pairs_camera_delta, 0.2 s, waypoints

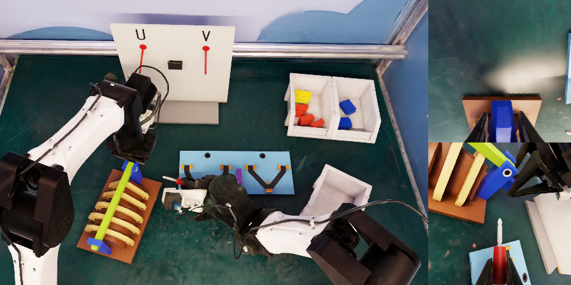R -66 101 846, -67 -30 68, 22 -95 -20, 14. L -192 39 872, -4 50 87, 96 25 -9, 35. Camera 859, 3 -48 -88

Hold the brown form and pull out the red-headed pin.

R: position x=+19 y=+18 z=-20 rotation rx=-10.2 ry=-1.7 rz=+1.1 grip=-14 | L: position x=+2 y=-9 z=-6 rotation rx=+1.1 ry=+0.9 rz=+0.7 grip=+1
